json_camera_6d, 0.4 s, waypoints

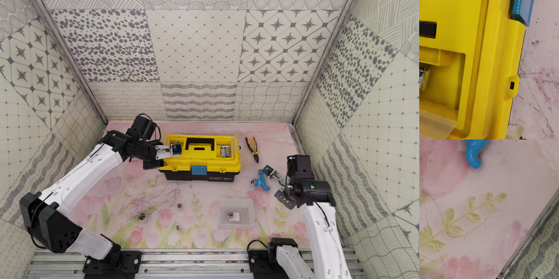R 288 191 728, 20 26 95, 67 -74 6, 54. L -181 78 789, 33 29 90, 11 93 -34, 43. Camera 873, 0 -65 -76
{"right": {"position": [0.288, 0.191, 0.728], "rotation": [-0.712, -0.625, 0.320, 0.674, -0.736, 0.059], "gripper": 0.054}, "left": {"position": [-0.181, 0.078, 0.789], "rotation": [0.938, -0.209, -0.275, 0.107, 0.933, -0.344], "gripper": 0.043}}

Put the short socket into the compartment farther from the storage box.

{"right": {"position": [0.288, 0.191, 0.728], "rotation": [-0.711, -0.626, 0.320, 0.674, -0.736, 0.059], "gripper": 0.054}, "left": {"position": [-0.176, 0.207, 0.816], "rotation": [0.596, -0.494, -0.633, 0.158, 0.845, -0.511], "gripper": 0.044}}
